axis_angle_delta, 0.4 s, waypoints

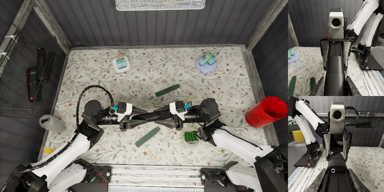R 207 -11 239, -5 100 3, 100 5 1, 35. L 204 42 244, 4 -100 -4, -100 -4 -1, 33. Camera -1 -3 868, 42 7 -90, 2 -100 -6

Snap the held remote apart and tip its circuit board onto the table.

right position: 0.0 -0.2 -1.1; rotation: -0.45 0.78 -0.43 0.4; gripper: 0.0
left position: 0.0 0.1 1.0; rotation: 0.42 -0.19 -0.89 0.3; gripper: 0.0
